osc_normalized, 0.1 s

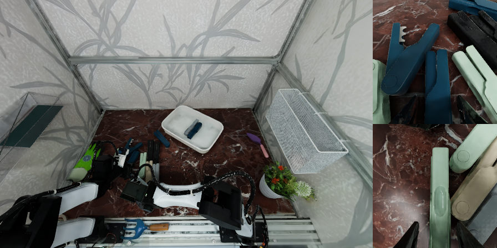R 157 135 40, 36 33 -87, 69 -72 1, 46. L 310 254 29, 72 -23 -65, -30 -95 0, 50. Camera -47 -60 795, 64 0 -77, -1 -100 0

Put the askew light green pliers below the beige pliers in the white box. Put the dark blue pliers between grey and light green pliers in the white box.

[0.000, 0.000, 0.000, 0.000, 0.000, 0.000, 0.03, 0.000, 0.000, 0.000, 0.000, 0.000, 0.000, -0.07]
